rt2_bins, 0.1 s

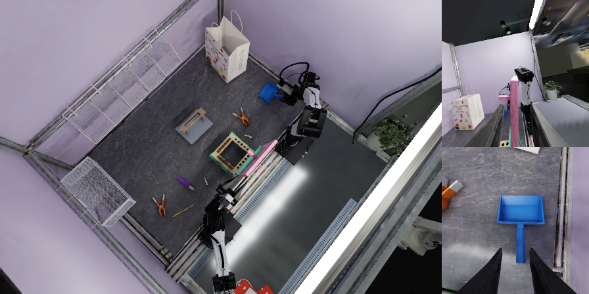R 186 -450 70, 55 12 -82, 15 -99 -4, 41. L 42 105 349, -8 -90 42, -98 -1 -20, 38. Camera -11 290 1498, 18 -20 -96, -74 -67 0

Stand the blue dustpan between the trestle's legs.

0 130 128 125 128 128 128 143 128 128 128 128 128 128 146
